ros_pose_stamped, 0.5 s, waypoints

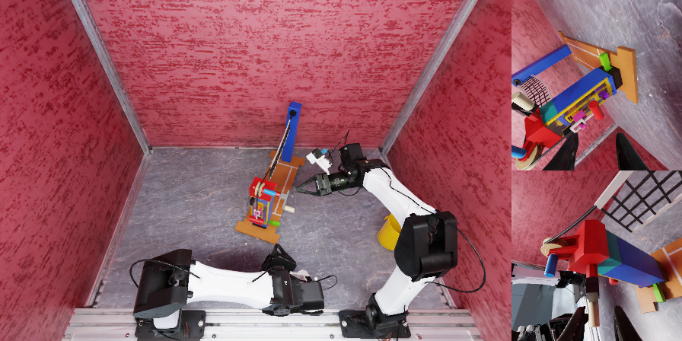R 337 -91 240, -3 94 -33, 55 -27 -79, 25. L 167 -4 150, 87 0 -49, -43 49 -76, 35. Camera -127 61 893, 64 -1 -77, 0 -100 1
right_pose: {position: {x: 0.3374, y: -0.0914, z: 0.2399}, orientation: {x: -0.781, y: -0.241, z: -0.154, w: 0.556}}
right_gripper: {position: 0.0246}
left_pose: {position: {x: 0.1670, y: -0.0040, z: 0.1496}, orientation: {x: -0.438, y: 0.744, z: -0.255, w: 0.436}}
left_gripper: {position: 0.0350}

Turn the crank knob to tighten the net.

right_pose: {position: {x: 0.3352, y: -0.1019, z: 0.2499}, orientation: {x: -0.772, y: -0.246, z: -0.156, w: 0.566}}
left_pose: {position: {x: 0.1668, y: -0.0038, z: 0.1496}, orientation: {x: -0.438, y: 0.744, z: -0.255, w: 0.436}}
left_gripper: {position: 0.0355}
